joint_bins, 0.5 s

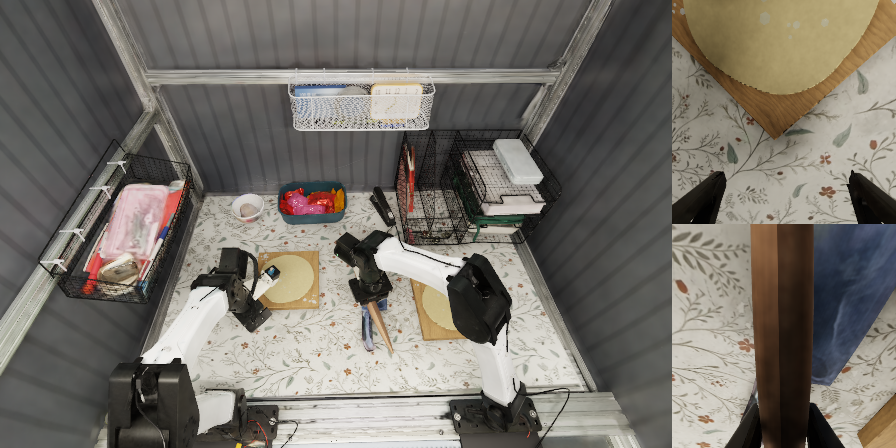R joints 44 121 96 -68 2 28, 279 -33 57, -3 -6 -100, 29 -96 5, 27. L joints -3 73 46 -47 -2 44, 258 293 81, 28 -1 -96, -69 -70 -20, 88. Camera -117 65 882, 63 -1 -77, -2 -100 -1

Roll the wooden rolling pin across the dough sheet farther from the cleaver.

106 76 58 155 136 29 48 128 128 128 128 128 128 255
